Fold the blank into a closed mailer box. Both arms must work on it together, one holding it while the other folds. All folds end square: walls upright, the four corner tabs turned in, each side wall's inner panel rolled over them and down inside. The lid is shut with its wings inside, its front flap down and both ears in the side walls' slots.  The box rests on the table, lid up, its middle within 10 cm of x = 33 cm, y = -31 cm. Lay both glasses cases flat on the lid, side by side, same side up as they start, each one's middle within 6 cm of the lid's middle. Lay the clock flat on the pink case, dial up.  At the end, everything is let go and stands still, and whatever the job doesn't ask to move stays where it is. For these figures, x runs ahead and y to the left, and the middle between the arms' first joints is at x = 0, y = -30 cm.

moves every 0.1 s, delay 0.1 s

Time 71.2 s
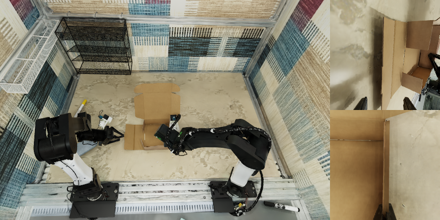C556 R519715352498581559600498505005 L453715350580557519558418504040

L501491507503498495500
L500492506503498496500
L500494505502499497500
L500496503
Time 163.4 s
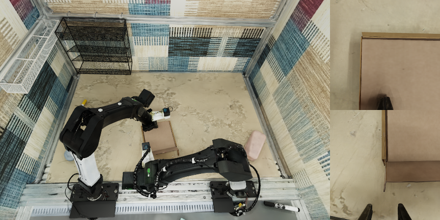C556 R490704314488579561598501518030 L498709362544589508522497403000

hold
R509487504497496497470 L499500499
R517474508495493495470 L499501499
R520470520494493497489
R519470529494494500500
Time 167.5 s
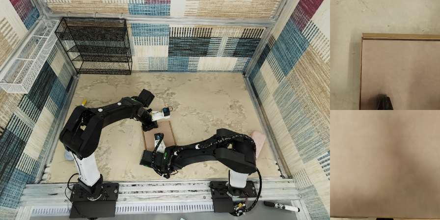C556 R503720330490583555597497522000 L498709362545589508522497403000

R495496504 L498501499
R495496504 L497501499
R495496504 L497501499
R495496503 L498501499
R495496503 L498501499
R495496503 L498501499
R496496503 L497501499
R496496503 L497501499
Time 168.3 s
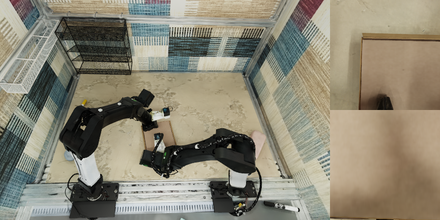C556 R503720330490583555597497522000 L498709362545589508522497403000

R497496502 L497502498
R497496502 L497501498
R497497502 L497501498
R497497502 L497501498
R498497501 L498501498
R498498501 L498501498
R499498501 L498501498
R499498501 L498501499
R499498501 L498501499
L498501499
L498501499
L498501499
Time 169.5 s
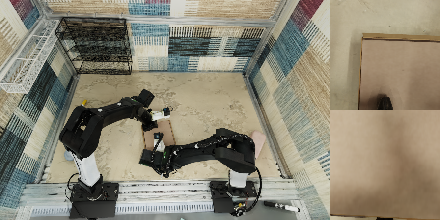C556 R502719331489583555598498522000 L498709362545589508522498403000

R507497491 L499501498
R513495481500501500500 L499501498
R527494481499502499540 L499501498
R541497482497503497540 L498501499
R564502488494505493540 L498501499
R578506491492506491526
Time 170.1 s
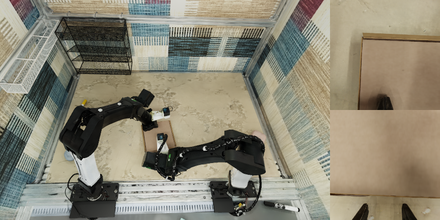C556 R505715328486581557598503520043 L498709362545589508522498403000

R584506493491506491517 L499501498
R583506495491507492505 L499501498
R568508492491505493500
R555511489491503493500
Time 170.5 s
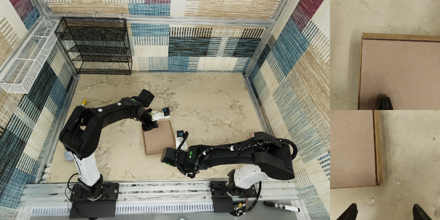C556 R526712331491581558599504509064 L498709362545589508522498403000

R537514486491500493500
R525516484491498492500
R518517484491497492500
R517517484491496492500
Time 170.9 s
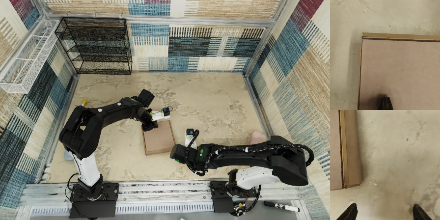C556 R534711332493581558600505504064 L498709362545589508522498403000

R517517484491496492500
R517517484491496492500
R514514486492497493500
R509508491495498496500
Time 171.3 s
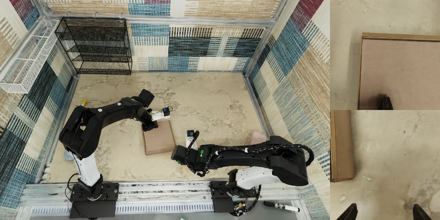C556 R536713330496584554600501506064 L498709362545589508522498403000

R504503495497499498500
R502502498
hold
hold
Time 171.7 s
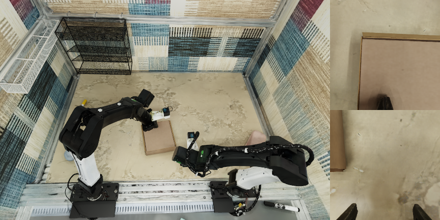C556 R538715328498586551600498508064 L498709362545589508522498403000

hold
hold
R515495506496499498528 L491489495498499502500
R531491512491497495528 L483478491496498505500
R547482525489502497514 L466474491496497506540
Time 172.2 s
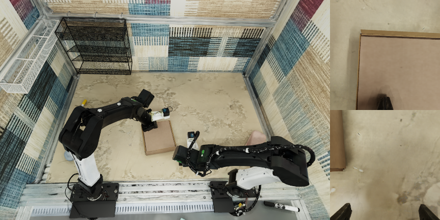C556 R540714329498587549600498507085 L496709360543590506523496403000

R554478531489505499500 L457470499499496504540
R556476534489508500500 L444467510504494502540
R553472536490508502500 L437467514507494500540
R554472533491508504500 L431469514508494501540
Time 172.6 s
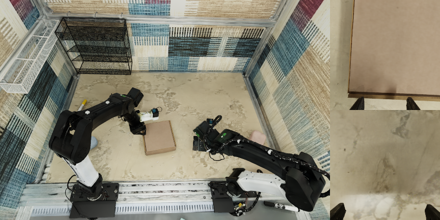C556 R561707341506591541599498490092 L478705355532595499531489406057

R557474529492508504500 L430471515508495501526
R563482519492507504500 L430474514509495502510
R566486513492507504500 L429476512510496503500
R569493503493508504500 L428480506511496504500
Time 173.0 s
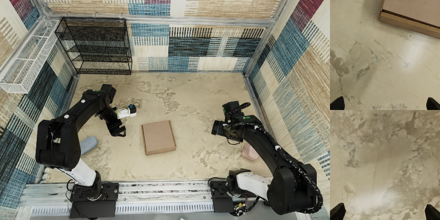C556 R584700350511594532595500469092 L452700354527596500544488411092

R570496497493509503500 L427483501511496505500
R569498493494510503500 L428490492511496506500
R570498492495512503500 L428494486510497507500
R557498496497510503500 L431498481510496507500
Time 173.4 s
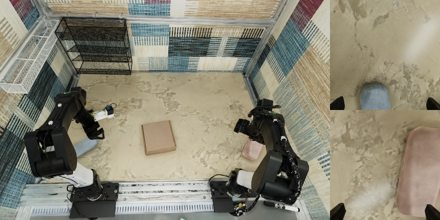C556 R610700347514597521586498450092 L427698348521598502555490417092

R545497499498507503500 L432499481510494508500
R522497504 L444499488510494507500
R509496507 L453497495510495507500
R501496507502498501500 L470494507510499506500
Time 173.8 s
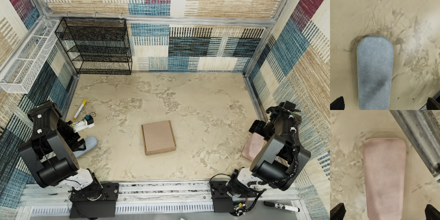C556 R624700344515598515580497440092 L409700335517598503565490425092

R500496507502498501500 L481493514510501506500
R501496508 L487492519511502505500
R501496508 L488492520511502505500
R501497507 L489492520511502505500
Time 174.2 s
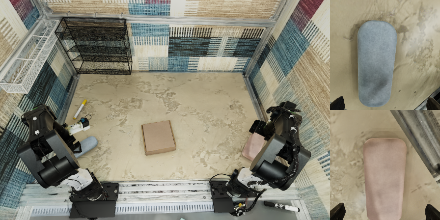C556 R625700344514598515581498441092 L405701333516599503566491425092

R500499504 L489492520511501505500
R500500502 L489492519510501504500
L491493517509500503500
L493494514507500502500
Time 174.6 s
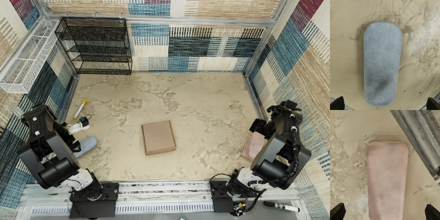C556 R625699345513598516581499442092 L404700335514599506565496424092

L496495510505500501500
L498496506
L500498502
hold
